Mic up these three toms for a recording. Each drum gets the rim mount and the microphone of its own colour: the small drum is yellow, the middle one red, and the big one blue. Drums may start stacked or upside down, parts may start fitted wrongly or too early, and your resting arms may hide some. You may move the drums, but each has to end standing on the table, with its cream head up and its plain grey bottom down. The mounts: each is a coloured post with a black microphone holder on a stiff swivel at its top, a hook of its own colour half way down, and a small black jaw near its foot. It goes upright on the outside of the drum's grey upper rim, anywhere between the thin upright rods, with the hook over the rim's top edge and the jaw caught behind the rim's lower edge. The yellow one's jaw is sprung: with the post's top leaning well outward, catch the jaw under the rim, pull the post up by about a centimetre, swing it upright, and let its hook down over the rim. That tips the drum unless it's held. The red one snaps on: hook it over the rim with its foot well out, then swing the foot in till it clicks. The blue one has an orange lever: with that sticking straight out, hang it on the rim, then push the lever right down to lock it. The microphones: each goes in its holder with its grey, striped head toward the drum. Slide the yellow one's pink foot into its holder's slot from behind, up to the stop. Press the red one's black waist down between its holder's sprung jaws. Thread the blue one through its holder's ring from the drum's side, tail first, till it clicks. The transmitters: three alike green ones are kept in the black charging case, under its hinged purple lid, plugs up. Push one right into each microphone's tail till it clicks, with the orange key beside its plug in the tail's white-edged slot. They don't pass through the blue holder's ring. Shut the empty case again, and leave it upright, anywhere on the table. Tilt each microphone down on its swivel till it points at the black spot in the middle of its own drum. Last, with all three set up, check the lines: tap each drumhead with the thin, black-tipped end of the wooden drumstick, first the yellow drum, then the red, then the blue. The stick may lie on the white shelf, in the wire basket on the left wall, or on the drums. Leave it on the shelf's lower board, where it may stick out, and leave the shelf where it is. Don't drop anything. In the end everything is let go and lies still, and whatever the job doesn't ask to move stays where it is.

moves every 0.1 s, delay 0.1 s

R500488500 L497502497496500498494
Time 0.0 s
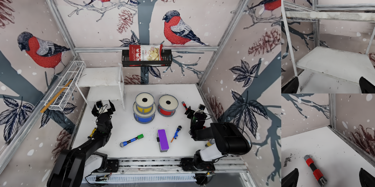C549 R610692375538522590591508459095 L433662368462498593593495538094

R500477500 L493504494492500497494
R489466499499498506500 L488505489487500494488
R478462499498495511500 L485505488483500492491
R480479498495495511500 L491505492485501493500
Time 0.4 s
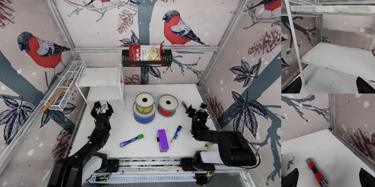C549 R609681375537520591591512461095 L429663364460508591591495540080

R473497494490493515500 L492512491480502492491
R467511492486492518500 L491519488476503492491
R457505491487490522500 L486517484474502490486
R454495491490490524500 L486513482474502489490
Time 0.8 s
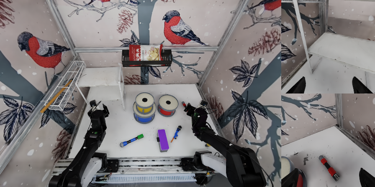C549 R601679373528530591592521465095 L425665361460525588590496542070

R455493490490490525500 L488516480473503488486
R456495489490490526500 L490518479472504487491
R456495488490490526500 L491520478472504487492
R454493488490490526500 L492518478473504487500
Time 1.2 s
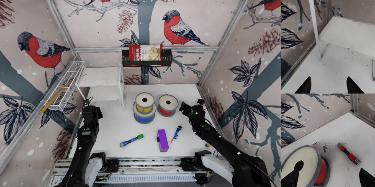C549 R586677370507543590587541473095 L417668355462553576589497546053

R453490488491490527500 L492516478473504488500
R453487488492490527500 L492515477474505488500
R454486488492490527488 L492511477475505488500
R453483489493490527488 L491510477475505488500
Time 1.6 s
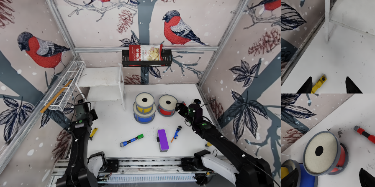C549 R572676367487551585577559477090 L411674349470576558588498548051

R452481489493489527484 L492510477475505488500
R451481489493489527490 L492510477475505488500
R451482490493489527485 L495508478479505490500
R451482490493489527489 L497505481482505491500
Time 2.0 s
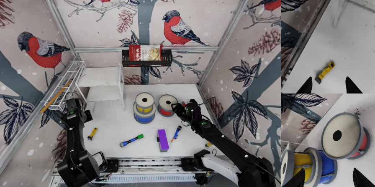C549 R559673364466551579563575478070 L406677343479590537587500549051

R451480491493489527485 L502501486489504494500
R451475492495489527491 L504498491494504496500
R462473497498492521495 L505497495497503497500
R465472498500493520494 L504496497499502498500
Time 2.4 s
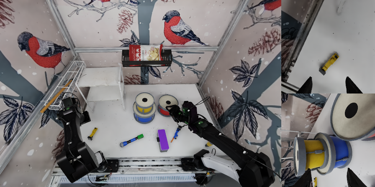C549 R546673360449550570548584474056 L406679340484594529589501546051

R468472499501494519494 L503495499
R468474499501494518500 L502495500
R473475500502494516500 L501495500
R477478503502495513500 L501497500
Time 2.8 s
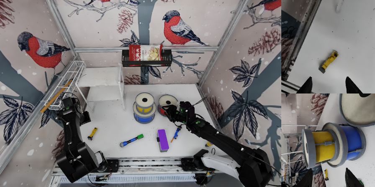C549 R539670359440545566537589473051 L406678340485594529589500545051

R480480504503496511500
R480482504503496509500
R481482504504496508500
R483481505504497508500
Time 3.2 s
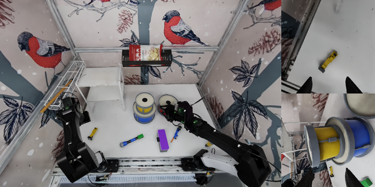C549 R535670359436543563532590471051 L407677340486595529589500545051

R483481505505497507500
R484480505505497507500
R486480504505497506500
R490479504505498506500
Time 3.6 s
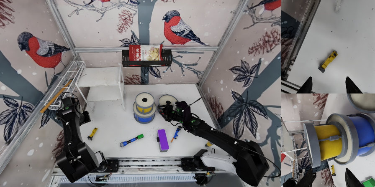C549 R532671360434542562530591471051 L407677340486595529589500545051

R491479503505498505500
R492479503506498505500
R492480503505498504500
R492480503505498504500
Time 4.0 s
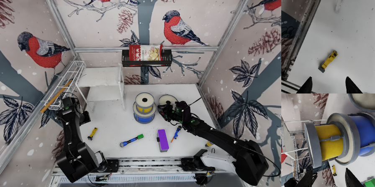C549 R532670360434541563529591471051 L407677340486595529589500545051

R493483502505498503500
R496490501503498502500
R498497500
hold
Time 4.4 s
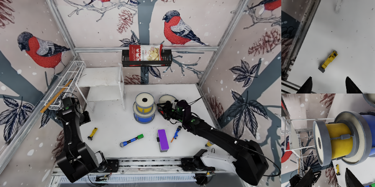C549 R530666361431536563526593475051 L407677340486595529589500545051

hold
hold
hold
R493504507
R486507512
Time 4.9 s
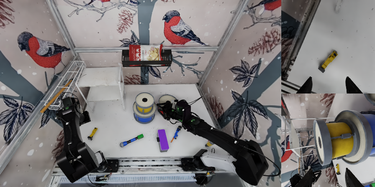C549 R530666361431536563526593475051 L407677340486595529589500545051

R481509516
R482507515502500500500
R486502514503500501500
R492498510503501502500
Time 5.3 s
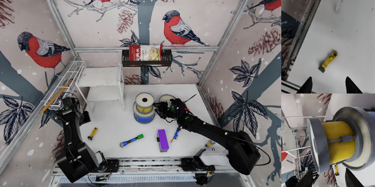C549 R523670365430538560528592474051 L407677340486595529589500545051

R493497509503502501500
R493498507
R493500508
R496501507
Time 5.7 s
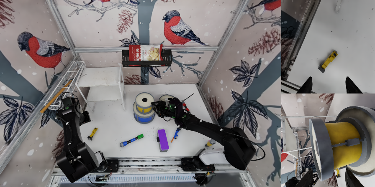C549 R520670367429536560527593476051 L407677340486595529589500545051

R497502507
R496502507
R495502507
R496502506
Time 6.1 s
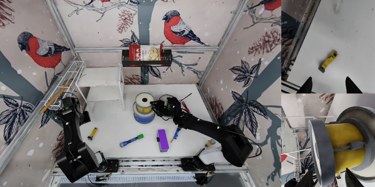C549 R519671369429536561527593476051 L406677340485594529589500545051

R499501504
R500500503
R501500502500502500460
R501501502500501500460
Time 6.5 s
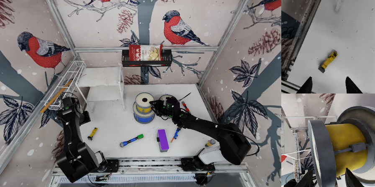C549 R518671369429536561527593477031 L406677340485594529589500545051

R501501502500501500469
R501501502500501500481
R501501502500501500481
R501501502500501500481
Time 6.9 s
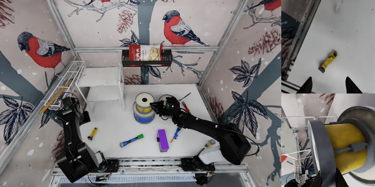C549 R518671369429536561527593476020 L406677340485594529589500545051

hold
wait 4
R501491500
R501481500
R501471500
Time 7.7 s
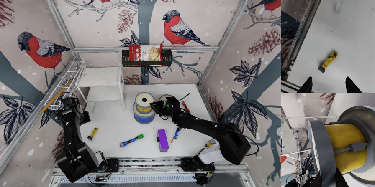C549 R518671370430536561527593476020 L406677340485594529589500545051

R501462499
R501465498503500502490
R500467497504499503490
R499469496505499504490
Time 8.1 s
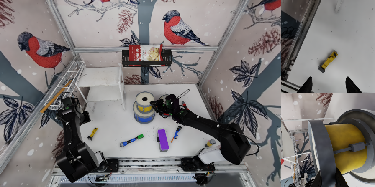C549 R519669371433542561530591471020 L406677340485594529589500545051

R499469496506498505490
R499470496506498505490
R499470496506498505490
R498470496506498505490
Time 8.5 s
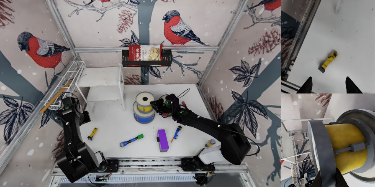C549 R519668370433543560531590470020 L406677340485594529589500545051

R497473499507498505490
R496478501506499505490
R496486501504499503490
R496493501503499502490
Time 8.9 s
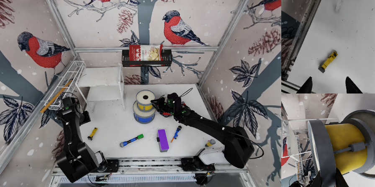C549 R519663370432539562529592474020 L406677340485594529589500545051

R496494500502499502490
R497495501
R498496501
R499498501
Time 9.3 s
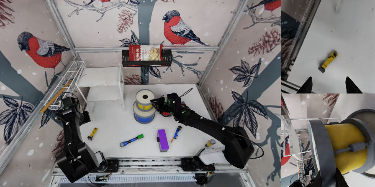C549 R519662370431537562528593475020 L406677340485594529589500545051

hold
hold
hold
hold
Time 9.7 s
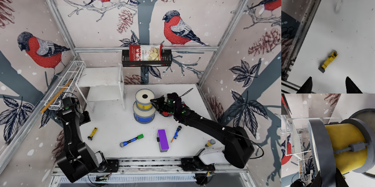C549 R518661370430536562527593476020 L406677340485594529589500545051

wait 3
R493493496
R487485492
R475484486498502499490
R469490481496503498490
R469501480494505496490
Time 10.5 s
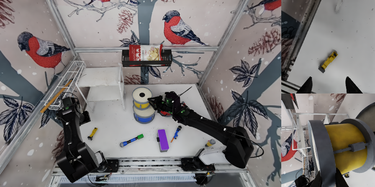C549 R510651366427531561524595481020 L406677340485594529589500545051

R470515483493508495490
R471525486492510493490
R472528488492511492490
R484524494493510493490
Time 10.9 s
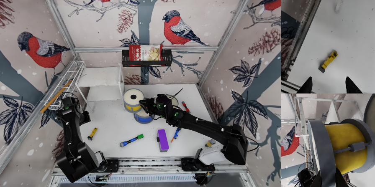C549 R496651357427533560525594478020 L406677340485594529589500545051

R484522495495511494490
R482522494496511495490
R475524490497511495490
R481524491497509495490
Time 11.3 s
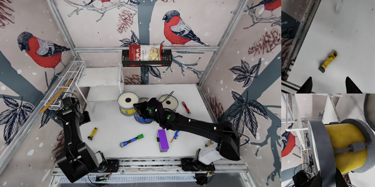C549 R487653352430535562526593475020 L406677340485594529589500545051

R483528492497509496490
R484529495498511497490
R479531494500512497490
R484526495500510498490
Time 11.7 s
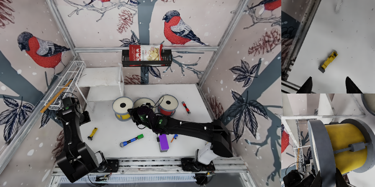C549 R479660347433538564527592473020 L406677340485594529589500545051

R487530495500510499490
R491533498501511500490
R490539498502513500490
R495537498501510498490
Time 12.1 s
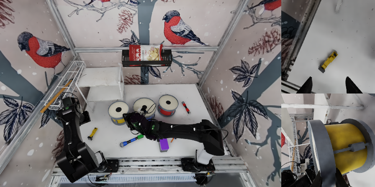C549 R472666343434536566524593473020 L406677340485594529589500545051

R500544498501509497490
R507544501501509497490
R509547503501510497490
R510550501501509495490
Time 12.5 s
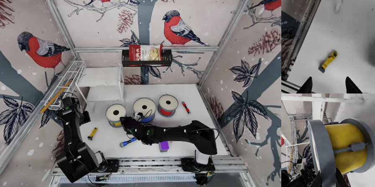C549 R468673341435534568521594473020 L406677340485594529589500545051

R510546500500508494490
R512540501500508495490
R513535503500507495490
R515534504500507495490
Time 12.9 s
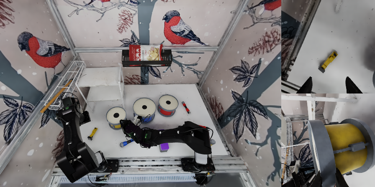C549 R467679340436533569519594473020 L406677340485594529589500545051

R515535503500507494490
R516537503500507493490
R516538502500506492490
R516538502499506492490
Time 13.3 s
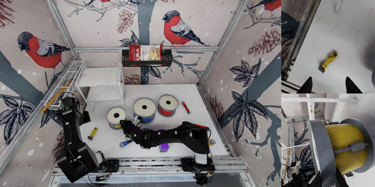C549 R467681341436531570517595474020 L406677340485594529589500545051

R515535501499506492490
R515532501499505492490
R516530501499505492490
R516530501499505492490
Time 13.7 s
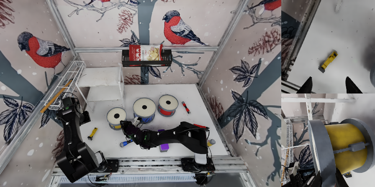C549 R467683341436531571517595474020 L406677340485594529589500545051

R516530501499505491490
R516530501499505491490
R514527501499505492490
R510520501499504494490
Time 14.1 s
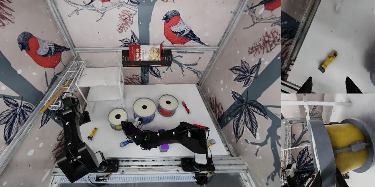C549 R469686341439533572519594473020 L406677340485594529589500545051

R506511501500502496490
R503504500
R502501500
hold
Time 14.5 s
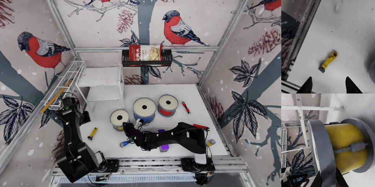C549 R471690341442535573521594473020 L406677340485594529589500545051

hold
hold
hold
hold
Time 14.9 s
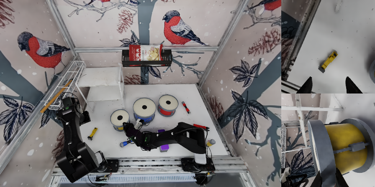C549 R471690341442536573522593472020 L406677340485594529589500545051

hold
hold
hold
R498504495
R497510489499500501490
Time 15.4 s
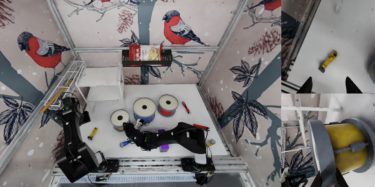C549 R471691341442536573523593473020 L406677340485594529589500545051

R496514486
R495516486
R496514491498502502490
R498511495499503503490
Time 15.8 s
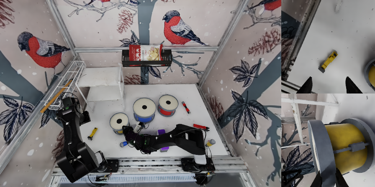C549 R470695335441538571526592472020 L406677340485594529589500545051

R498508499499503504490
R499508499499503504490
R498507500499503504490
R499508500499503504490
